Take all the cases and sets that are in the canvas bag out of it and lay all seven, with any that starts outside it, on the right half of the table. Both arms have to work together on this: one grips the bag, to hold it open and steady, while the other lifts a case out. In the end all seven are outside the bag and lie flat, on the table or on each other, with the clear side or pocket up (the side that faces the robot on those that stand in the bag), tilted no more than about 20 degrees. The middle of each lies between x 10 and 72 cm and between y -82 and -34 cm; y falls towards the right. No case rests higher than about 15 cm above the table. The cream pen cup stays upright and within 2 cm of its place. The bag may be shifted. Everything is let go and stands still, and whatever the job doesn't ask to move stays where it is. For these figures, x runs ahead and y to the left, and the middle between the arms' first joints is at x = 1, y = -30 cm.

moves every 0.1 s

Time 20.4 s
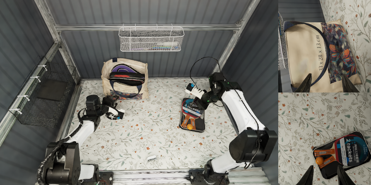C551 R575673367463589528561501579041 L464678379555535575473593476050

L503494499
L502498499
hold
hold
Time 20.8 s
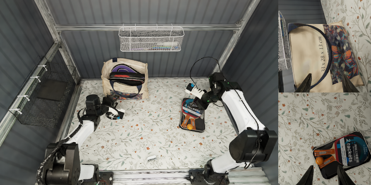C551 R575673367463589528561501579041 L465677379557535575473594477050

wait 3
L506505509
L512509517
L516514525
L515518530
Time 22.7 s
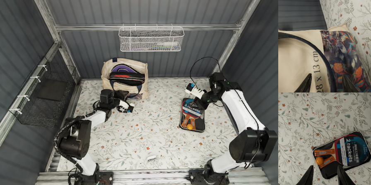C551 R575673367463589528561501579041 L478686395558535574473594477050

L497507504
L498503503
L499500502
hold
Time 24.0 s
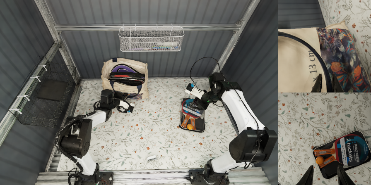C551 R575674367463589527562502579041 L477687396556535575471593478015

R491482483501497502500 L505501488499501498485
R487473476502496503500 L508501482498501497490
R480459467504494504500 L513501471498503497490
R474450460506492505500 L518501462497504497490
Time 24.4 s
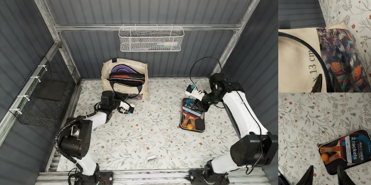C551 R573669360462589524559503581041 L478687393555535576471593478015

R468447456506491507500 L523500453496507497490
R464451454505491508500 L528500448496509496490
R458457453503492508500 L532500445496512496490
R454462453502492508500 L534500442496514496490
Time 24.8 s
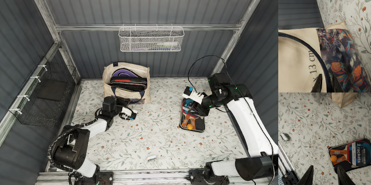C551 R561656347456587524549500587041 L482687382555535575471593478015

R450466457502493509500 L536500439496515496490
R450470461502494509500 L536501437496515496490
R449476471502496508500 L535501435496515496490
R448481481503498507500 L534500434496515496490
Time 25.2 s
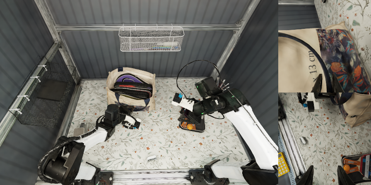C551 R546651335449584518539504592041 L488687370559536572470593479015

R446487495505501507500 L529500434496514496490
R443491506505502507500 L525500435497514496490
R439496515505503507500 L520500437497513496490
R437498519505503507500 L515500439497512496490
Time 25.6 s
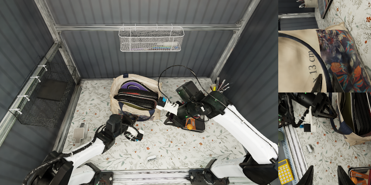C551 R526653331448584514533505594041 L494687351565536567468593481015

R435496520507502508500 L510500442497511496490
R434492520508501509500 L506500444497511496490
R441489518508501509500 L502500447497510496490
R448488516507501509500 L499500450497509496490
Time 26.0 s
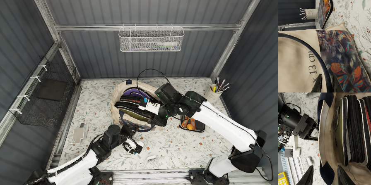C551 R510657335447583514531504595041 L495687338570536562467593483015

R461487513506502509500 L497500453497508496490
R469486511506502509500 L496500457497507496490
R477485509505501508500 L495500461497506497490
R480484508505501507500 L495500465497506496490
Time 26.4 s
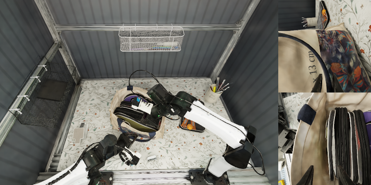C551 R501659337445582515531503595041 L493687323574537557465593485015

R485483507505501507500 L497500476498504496490
R488484505504501506500 L499500486498503496490
R490485504504501506500 L501498494498501496490
R491485504504501506500 L502497496498501496490
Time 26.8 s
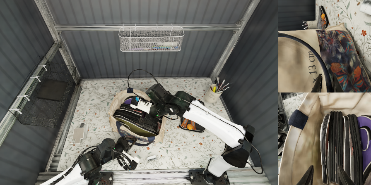C551 R500658337444581516531503595041 L492687320575537555465593486015

R491486504504500505500 L502497496498501496490
R491486503504500505500 L502497496498501496490
R492487503503500505500 L502497496498501496490
R495491502502500503500 L502499496498501496490
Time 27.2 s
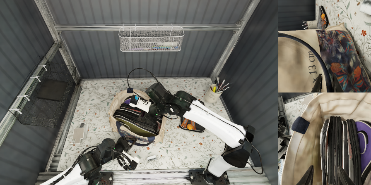C551 R498655338441579518531502595041 L492687319575537555465593486015

R498496502 L502499497498501496490
R499498501 L502499497498501497490
L502499498498501497490
L502499498498501497490
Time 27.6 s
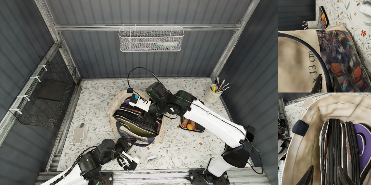C551 R497654338440578519531501595041 L491687319575536555465593486015

L502499498498501497490
L502499498498501497490
L503499498498500497490
L503499499498500497490
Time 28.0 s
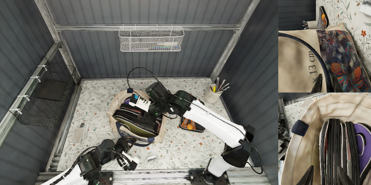C551 R497654339440578519531501595041 L491687319576536555466593486015

L502499499498500497490
L502497499498500497490
L502497499498500497490
R497505500 L502498499499500498490
R492509500500501499500 L501499500
R485515502500501497500 L500499500500500500490
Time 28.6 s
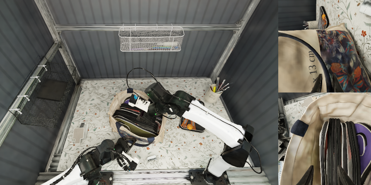C551 R496656338441579518531501595041 L491687319576535555466593487015

R478520503500501497500 L499500500
R471526506500501496500
R467528507501502496500
R469528508501502497500
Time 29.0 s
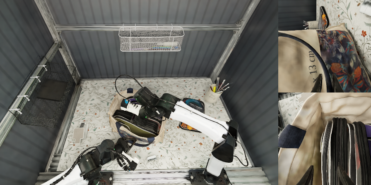C551 R487666339447583517531501595041 L491687319576535555466593487015

R473527507502502498500
R482526507
R486524507
R491525505
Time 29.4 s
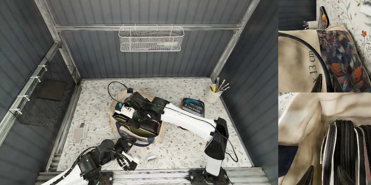C551 R482673340448583518532499595041 L491687319576535555466593487015

R494528504
R495524502
R496518502
R497511501
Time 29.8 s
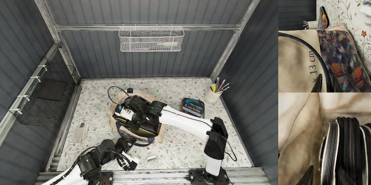C551 R481679341448583519532499595040 L491687319576535555466593487015

R498508501
R500508500
R501508499
R501509499
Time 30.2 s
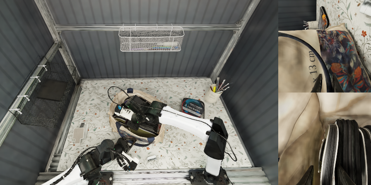C551 R480679341447582519532499595040 L491687319576535555466593487015

R502509499
R501507499
R501504499
hold
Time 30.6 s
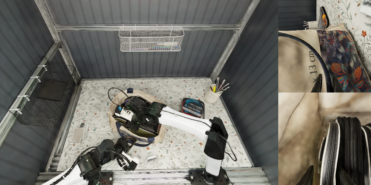C551 R480681341447583519532499595040 L491687319576535555466593487015

hold
hold
hold
hold
R500500500499500500460
